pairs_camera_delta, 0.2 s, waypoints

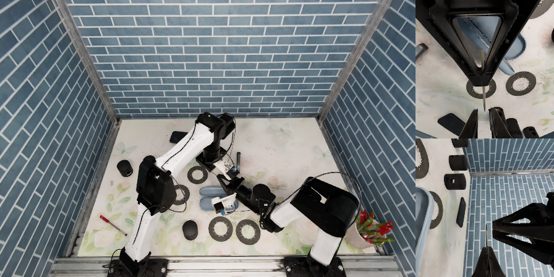R 49 151 843, -74 -49 46, -3 -65 -76, 2. L 12 114 845, 0 64 77, -67 57 -48, 16. Camera 889, 0 -64 -77

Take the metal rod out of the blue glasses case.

R: position x=+26 y=+10 z=-24 rotation rx=+0.7 ry=-0.6 rz=+0.5 grip=-2 | L: position x=-9 y=-6 z=+5 rotation rx=-0.2 ry=-0.2 rz=+0.0 grip=+1
